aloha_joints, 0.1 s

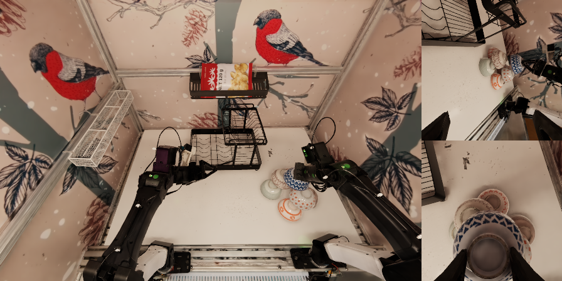R joints 16 65 64 -59 15 27, 274 -270 200, 51 -11 -85, -25 -97 -2, 44. L joints -11 63 57 -37 49 -29, 260 128 253, 33 -82 -48, -23 -56 80, 91. Camera -107 112 855, 66 -1 -75, -3 -100 -2
[-0.185, 1.105, 1.000, -0.652, 0.853, -0.514, 0.99, 0.277, 1.138, 1.117, -1.034, 0.259, 0.470, 0.49]

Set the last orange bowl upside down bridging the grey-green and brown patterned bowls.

[-0.185, 1.105, 1.000, -0.652, 0.853, -0.515, 1.00, 0.284, 1.138, 1.116, -1.051, 0.292, 0.470, 0.00]
